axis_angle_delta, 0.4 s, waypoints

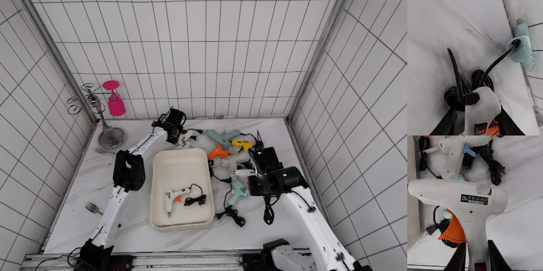R 220 -262 178, 39 2 -92, 4 -100 0, 26. L 605 87 35, 59 3 -81, 74 -43 52, 49. Camera -134 -61 891, 65 0 -76, -1 -100 -1

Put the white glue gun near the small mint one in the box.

right position: 1.7 0.2 2.4; rotation: 0.07 -0.98 -0.16 6.6; gripper: 0.0
left position: 0.2 0.3 0.1; rotation: 0.76 -0.55 -0.36 1.1; gripper: 5.0
